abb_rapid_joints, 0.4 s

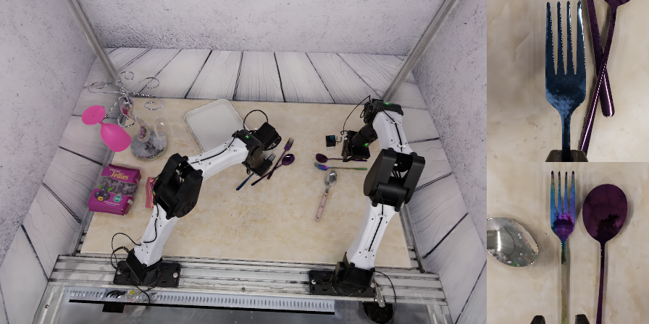R joints -11 130 115 -79 -11 -103, 425 -353 90, -1 20 -98, 100 0 -1, 19. L joints -43 131 108 -51 0 -3, 378 -38 59, 22 -19 -96, -64 -77 1, 4. Camera -114 -2 927, 51 2 -86, 5 -100 0
T_ROB_R: MoveAbsJ [-11.0,129.8,114.8,-79.1,-11.5,-102.7], vmax, fine, tool0;
T_ROB_R: g_MoveTo 19.1;
T_ROB_L: MoveAbsJ [-42.7,130.7,108.2,-50.5,0.4,-2.8], vmax, fine, tool0;
T_ROB_L: g_MoveTo 4.4;

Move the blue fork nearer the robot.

T_ROB_R: g_MoveTo 19.0;
T_ROB_L: MoveAbsJ [-51.5,119.6,95.3,-46.2,-10.5,-28.0], vmax, fine, tool0;
T_ROB_L: g_MoveTo 0.0;
